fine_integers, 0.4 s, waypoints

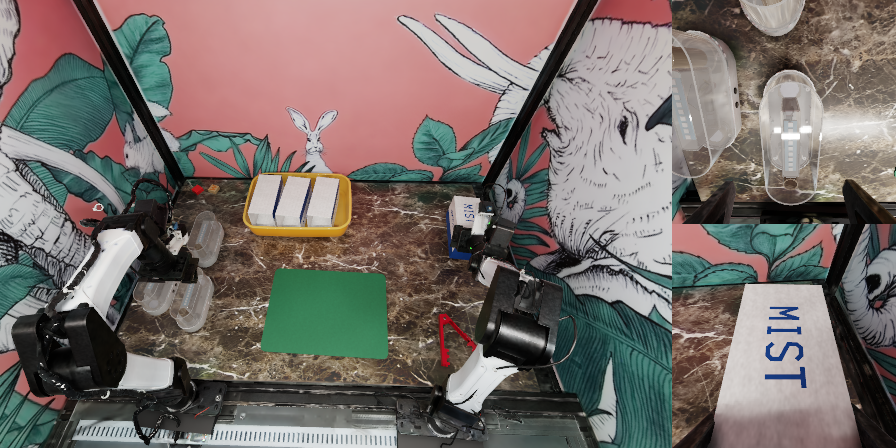R 476 -420 118, 86 -6 -51, -7 -100 0, 79. L 241 358 146, 8 2 -100, 5 -100 -2, 80. Camera -106 -73 878, 60 5 -80, 8 -100 0
47563,-42035,11762,27000,-956,15343,7883,24128,35799,14609,-31199,-820,-1180,7951

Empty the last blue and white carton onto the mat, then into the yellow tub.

43955,-37797,13729,26736,-1145,15558,7492,24106,35796,14617,-31199,-805,-1174,8024
